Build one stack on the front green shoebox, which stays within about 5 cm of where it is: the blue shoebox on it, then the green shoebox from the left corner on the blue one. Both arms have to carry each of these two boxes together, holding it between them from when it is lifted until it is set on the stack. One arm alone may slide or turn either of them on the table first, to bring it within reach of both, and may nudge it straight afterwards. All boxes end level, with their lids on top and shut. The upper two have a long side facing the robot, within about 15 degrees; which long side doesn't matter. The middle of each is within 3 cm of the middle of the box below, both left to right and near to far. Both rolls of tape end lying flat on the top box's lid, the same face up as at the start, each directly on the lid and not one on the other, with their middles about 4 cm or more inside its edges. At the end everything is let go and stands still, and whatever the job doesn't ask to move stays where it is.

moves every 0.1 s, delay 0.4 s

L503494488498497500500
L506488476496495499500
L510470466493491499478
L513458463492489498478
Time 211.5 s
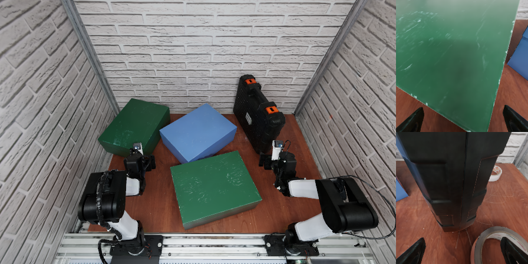C551 R593700380504544590600495498094 L431706378481546587598506518094

L514453474487487497460
L512454487483486497460
L510471504481486497460
L508489512481487498461
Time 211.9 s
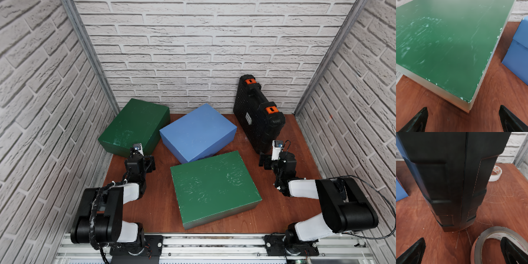C551 R593700380504544590600495498094 L435696371479547586598505521072

L506503517481488498473
L507506523484489498493
L509498529489490498500
L510495533492491498500
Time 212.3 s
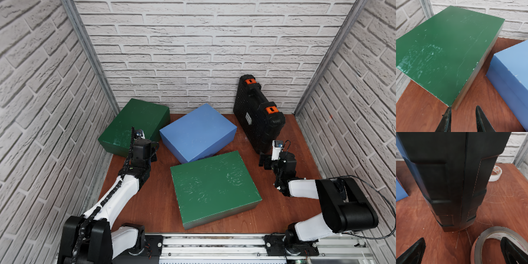C551 R593700380504544590600495498094 L442678375474555579596503529007

L510497535493492498500
L510499536494493498500
L511500536494493498500
L512501536494493498500
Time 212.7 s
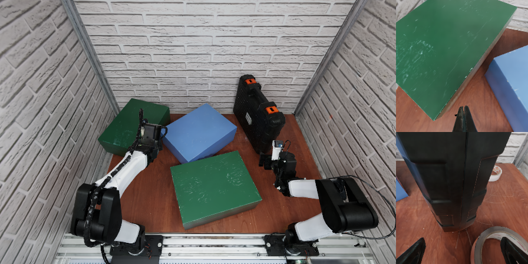C551 R593700380504544590600495498094 L445680386470567568593505536000

L513501536495493499500
L512503535495494499500
L512506535495494499500
L511508534495494499500
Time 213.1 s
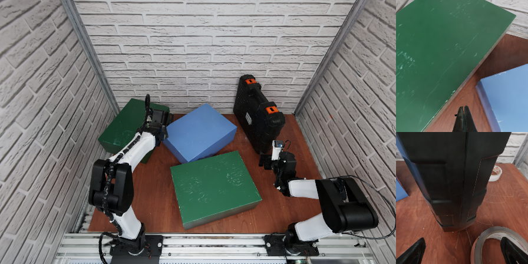C551 R593700380504544590600495498094 L450680400470571563591503540000

L511509532495494500500
L508508519495495500500
L507510514496496501500
L505510510496496501500
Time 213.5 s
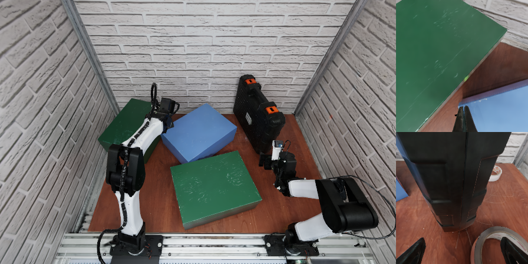C551 R593700380504544590600495498094 L454681414469574560590501545000

L506509512498497501500
L505510511498497501500
L504509507498497501500
L504507507498498501500
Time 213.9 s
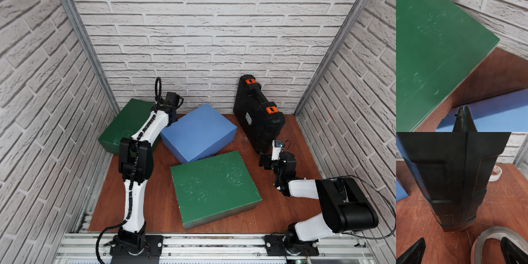C551 R593700380504544590600495498094 L457683422469576557588501547000

L503505506498498502500
L503506506498498502500
L503507506498498502500
L503508504498498502500
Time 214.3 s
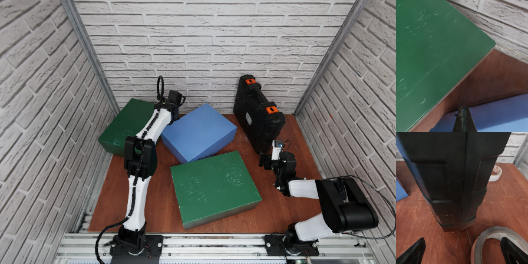C551 R593700380504544590600495498094 L459686426469577556587500549000

L502506502498498502500
L501505499
L500503499
L500502498
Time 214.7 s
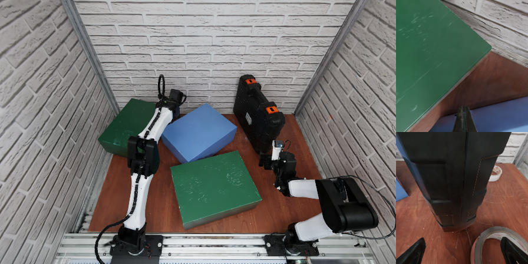C551 R593700380504544590600495498094 L460687429469577556587500549000

L500502499
L500502499
L500502499
L499503499
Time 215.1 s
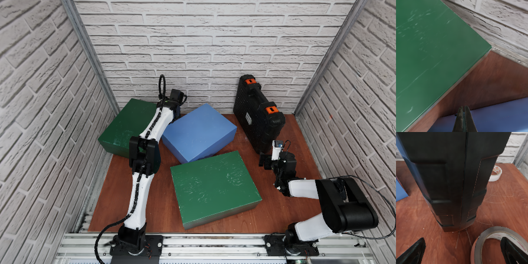C551 R593700380504544590600495498094 L460687429469577555587500550000

L499502500
L499500500
hold
hold
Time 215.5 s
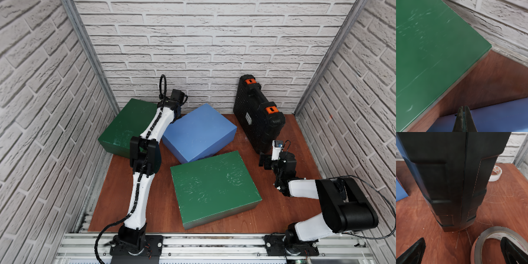C551 R593700380504544590600495498094 L461688429467577554586502550000

hold
L498508510501501498500
L496517520502501497500
L493527521501501498500
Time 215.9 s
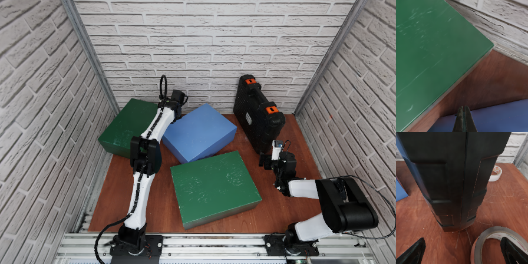C551 R593700380504544590600495498094 L460688429466577554586502551000

L493535517500501500500
L481524512
L472512512
L471509511499507500500
L474508511499512499500
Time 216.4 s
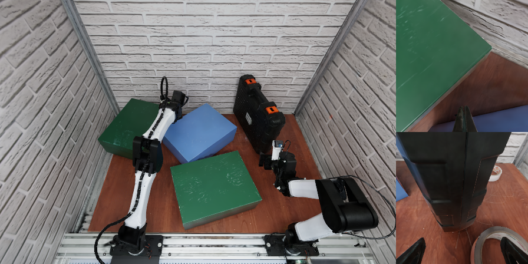C551 R593700380504544590600495498094 L460695433466577554586502551000

L475509510499515499500
L474502510500517499500
L474490513503519499500
L472487512503519500500
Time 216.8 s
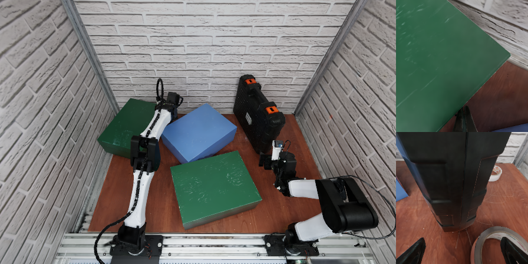C551 R593700380504544590600495498094 L453698436467577555587502549000

L474484512504520500500
L476480513504521499500
L477480513505522499500
L477480514505523499500
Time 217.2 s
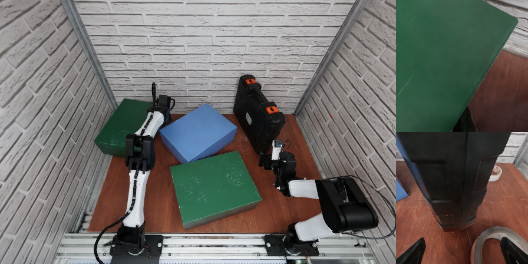C551 R593700380504544590600495498094 L445704438476580556593503536000

L478479515506522499500
L473480514505519500500
L488487510504513502500
L500491508504507503500
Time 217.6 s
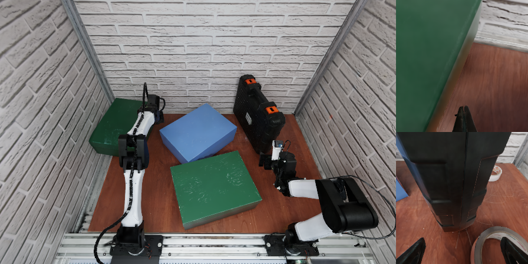C551 R593700380504544590600495498094 L440704440488580559598501518000

L503494506504503503500
R489493496498498500460 L507486494502498503500
R478486492496495500460 L512479482500495501500
R477483491496495500460 L510477479499495501500
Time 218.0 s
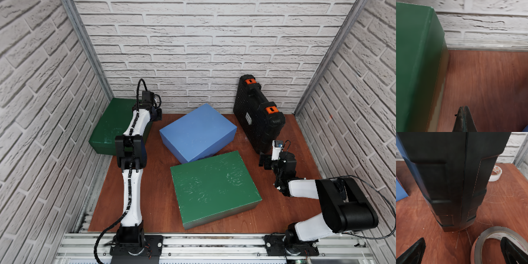C551 R593700380504544590600495498094 L441700442500580561600497503000

R473476494495495501460 L515462474501494499500
R472479494491495501460 L516452471503493498500
R468481491488494500474 L516452464501491498500
R477487491490496500491 L512460472502493498500
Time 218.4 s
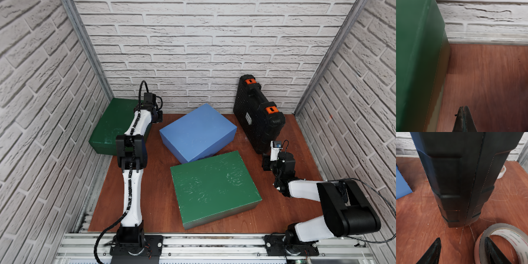C551 R588698379499546589600495503046 L443703438495583556600501507000

R479491496488497499500 L512467470501492498500
R478494502486497499500 L511476464499491498500
R471488509486496499500 L513477457497490498500
R477492506488497499500 L512476466499493498500
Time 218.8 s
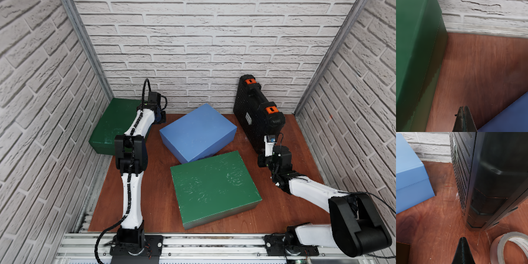C551 R577689379492550586599496512000 L448692430491583556599502513000

R482499510487498498500 L512475465500493498500
R485503516487498497500 L511479462500492498500
R481500525487497497500 L512483454498491498500
R483498518490497498500 L510484464499492498500
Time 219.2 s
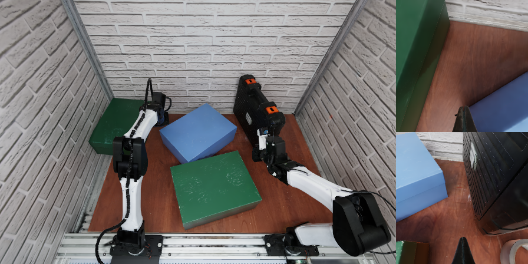C551 R569684382487558581598498517000 L453689419487585551598502521000

R485498519491497498500 L511485463500492498500
R486500522491497498500 L510488460499492498500
R484500530490497498500 L511492452498491498500
R488501522492497499500 L509490463499493498500
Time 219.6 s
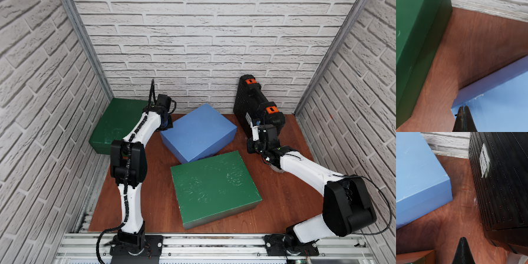C551 R564683391488566574598497519000 L457686409484586548596503527000

R491501521491497498500 L509491463500492498500
R493502523491496498500 L509494461500492498500
R490500533491496498500 L511498453498491499500
R495503523492497498500 L509496461499493499500
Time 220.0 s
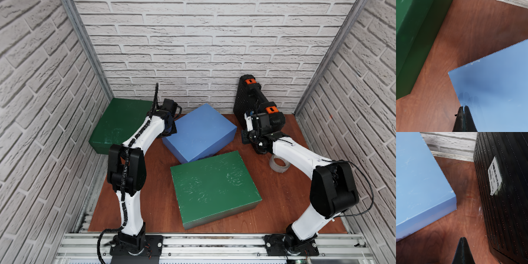C551 R560682401487570570598498520000 L462685397481588544594503533000

R498507522491496497500 L510497464500493498500
R499510523490495497500 L510501462500492498500
R498508530490495498500 L512504458499492499500
R500511522491496498500 L511502464499493499500
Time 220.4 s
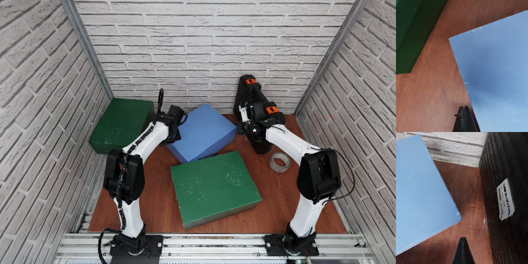C551 R556681412485573566597498523000 L467685387479589541592504538000

R501517512489495498500 L509502471500493498500
R502520505489495498500 L506503477501493498500
R501520506491495498500 L506504479501494498500
R502520503491495498500 L507503482501496499500
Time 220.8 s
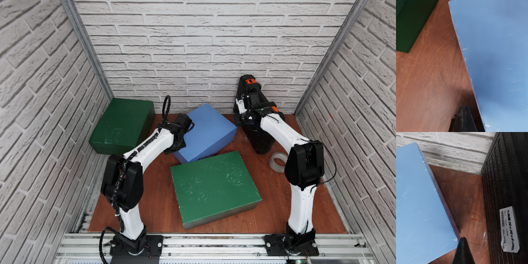C551 R554681423484577562597499526000 L472688377478589539590504542000

R502518502492496498500 L505500485501496499500
R502513502493496499500 L503499487501496499500
R502511501494497499500 L501500487501497499500
R502511501495497499500 L500501487
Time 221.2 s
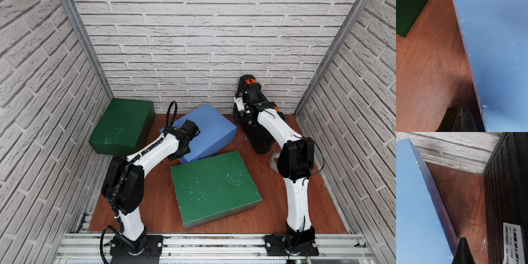C551 R554686427483581557596499529000 L476690372477590537588504547000

R502512500495497499500 L500502487
R502513501494497499500 L501500488500498499500
R502511500495498499500 L499499490
R502509498496498500500 L497498492
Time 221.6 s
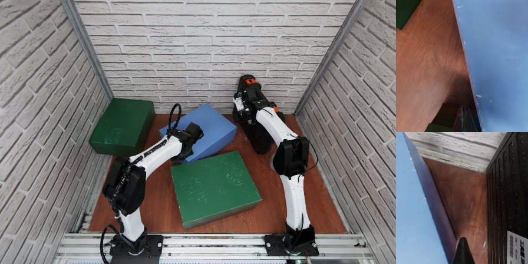C551 R554688429482582554595500531000 L478692370476590537587503549000

R503509494496498499500 L496498493
R503507495496498500500 L496498493
R503507495496499499500 L495498493
R503507495496499499500 L496497493
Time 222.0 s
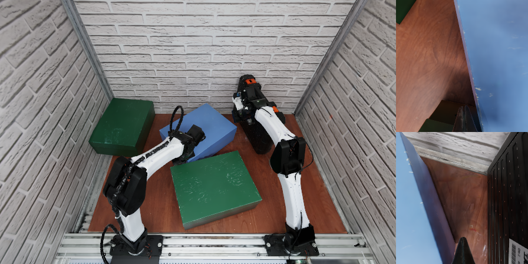C551 R554689430482583552595500532000 L480692368476590537587502550000

R502506497 L497496496
R501504499 L499497498
hold
L499502499
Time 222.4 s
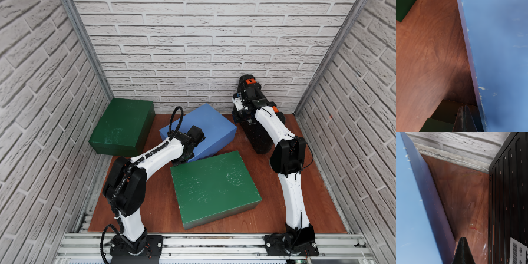C551 R554690429482584551594501533000 L479692367476590537586502550000

L500501499
hold
hold
hold
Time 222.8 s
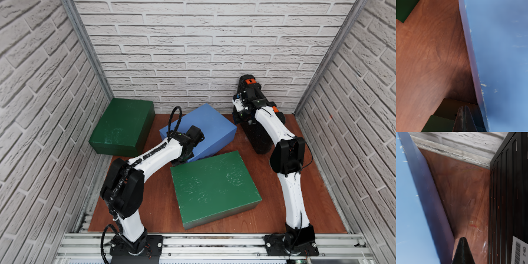C551 R555691429482585549594501534000 L479691367477590537586502550000

hold
R498506507501501500500 L496505503
R496511513502501500500 L492508505
R498520515 L496514503
R501526513500500500500 L504517501
R496518505500500501500 L511512507502501499500
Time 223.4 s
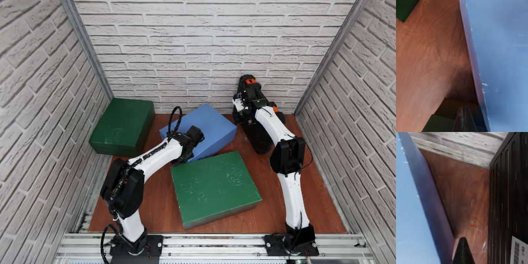C551 R555691429482585549594501534000 L479691367476590537586502550000

R490507498 L515506513503500498500
R481500492500497503500 L520502519505500496500
R475497487499495504500 L524498524507500493500
R468489484498494506500 L525494526509501491500
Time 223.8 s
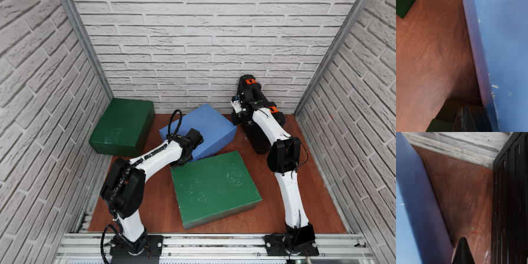C551 R554699432482586547594501534000 L478695366476590536586503550000

R463491480497492507500 L526492527510501490500
R462490476497493507500 L517494523508502491500
R459490472498493507500 L510494522508503491500
R451486462498493507500 L497492521508506491500
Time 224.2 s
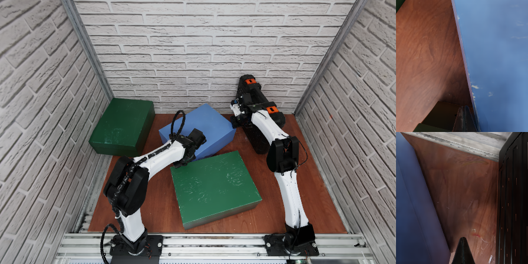C551 R554703431481587545594502534000 L481696368478589539587500550000

R444481455499493507500 L487490519508508491500
R437478451500493507500 L479489517507511491500
R436475452502493508500 L478489517507513491500
R448474465503495507500 L494489520509512490500
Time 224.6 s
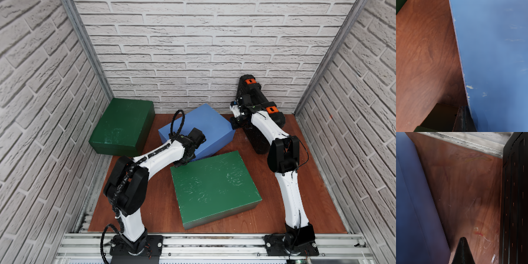C551 R553705428481588544594503535000 L479696369478589540587500550000

R451473467505496508500 L497490521509514490500
R450472466506497508500 L496492522509515489500
R454473469505497508500 L500492522509513489500
R447470467505496509500 L495493521508513490500
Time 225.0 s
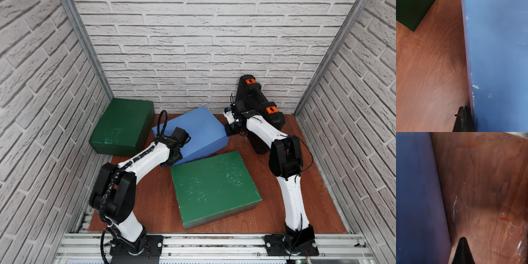C551 R542706416479589540592504538000 L463695367477590538588503547000

R445470467506496509500 L491494521508515491500
R452472471506496509500 L500494520508514489500
R451471471506496509500 L499495518507514490500
R452470473507497510500 L501495518506515490500
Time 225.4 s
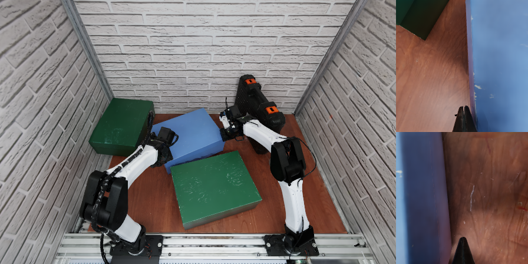C551 R537705409479589542592504538000 L455695367480590539591502542000

R454473474506497510500 L503497517506515490500
R455476474505497510500 L503498515505513491500
R466477483505498508500 L510498513505511492500
R474477489505499508500 L512498511504509493500
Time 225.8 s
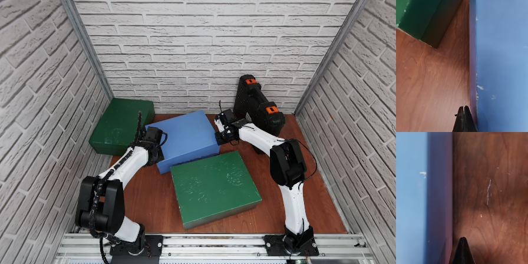C551 R530704403479588543592503538000 L446695368483590541593501537000

R484478494506500505500 L505499507503505496500
R494479497506502503500 L498501503502502498500
R503480500507503501500 L490501499501500500500
R511481503507504500500 L485501497500500501500
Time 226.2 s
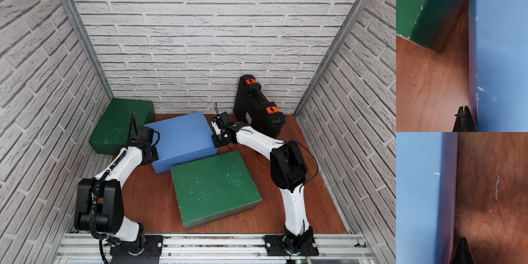C551 R527704399480588544593503537000 L443696369486590541595500532000

R511481510506498506500 L482498504507505500500
R510480519505492511500 L480496511513511499500
R508480524505487516500 L484495518518517499500
R505480526506483518500 L489492526522520498500
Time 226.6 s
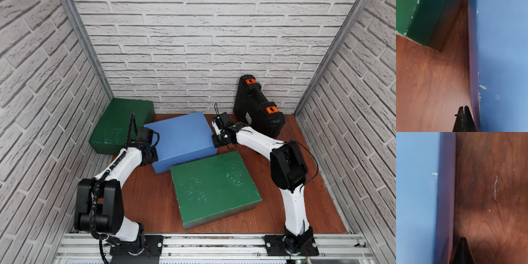C551 R528704399481588545593502536000 L441697367486591539595501532000

R495485522506480519500 L495491531525523499500
R487491520506478520500 L497490532527524499500
R482501518506477520500 L500489533528524500500
R481508515506477520500 L502487534529524501500
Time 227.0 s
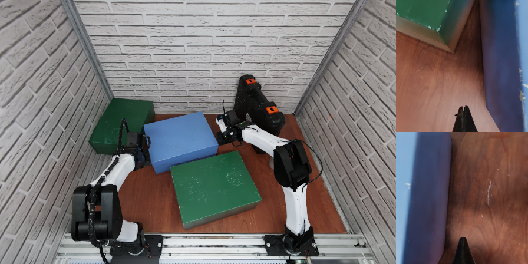C551 R534702405470585544590511541000 L433700366489588547597499525000

R479511513506477520500 L506487533530524502500
R477510512508477520500 L508488532530524502500
R474508512509478521500 L509492530529524502500
R475509510510478521500 L510493529529524503500
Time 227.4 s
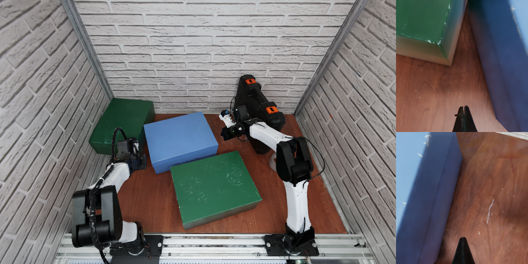C551 R533704412448576538578526557000 L431703369499579562600495508000

R480501506509484516500 L510491528530524504500
R486493502507489511500 L511489527531523505500
R490485500506493507500 L510487527532523506500
R492484501506495505500 L509486525532523506500
